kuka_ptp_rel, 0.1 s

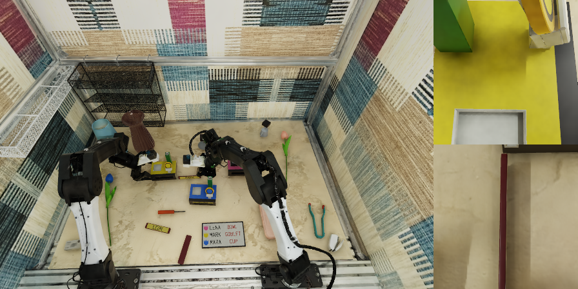R joints 30 132 103 -44 -29 -58, 399 13 34, -4 54 -84, 100 3 -2, 3. L joints 4 129 93 -53 43 92, 428 222 31, 4 -67 -74, -100 -5 -1, 77. Camera -116 -60 887, 62 -1 -78, -3 -100 -1

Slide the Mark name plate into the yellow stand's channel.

R: GRIP(0.0)
L: GRIP(72.2)
